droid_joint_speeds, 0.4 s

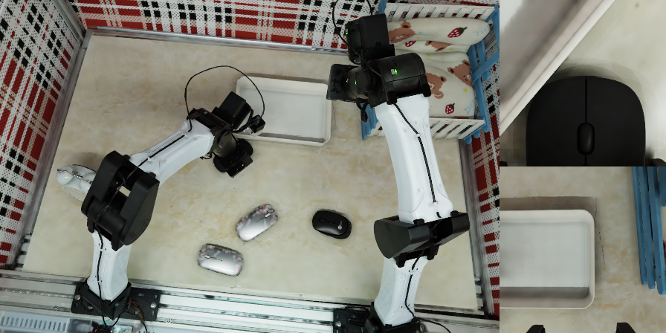R joints 19 124 142 -80 8 17, 479 -165 252, 49 2 -87, -1 -100 -3, 41. L joints -29 123 89 -44 4 20, 392 76 16, 15 -16 -98, -75 -66 -1, 82. Camera 36 7 919, 34 2 -94, 10 -100 2

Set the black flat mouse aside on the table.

[0.00, 0.00, 0.00, 0.00, 0.00, 0.00, 0.54, 0.00, 0.00, 0.00, 0.01, 0.00, 0.00, 0.74]
